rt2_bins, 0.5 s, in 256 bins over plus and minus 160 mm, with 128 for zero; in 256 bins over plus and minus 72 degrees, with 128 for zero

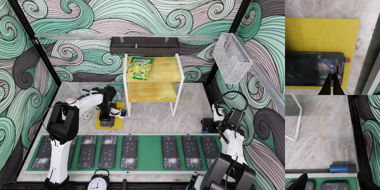R 314 -432 142, 69 1 -72, 0 -100 -1, 89. L 385 145 40, -2 1 -100, -100 -1 2, 4. Camera -130 -60 887, 65 -1 -76, 0 -100 1

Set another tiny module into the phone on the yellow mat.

0 128 128 128 128 128 128 8 128 128 128 128 128 128 251
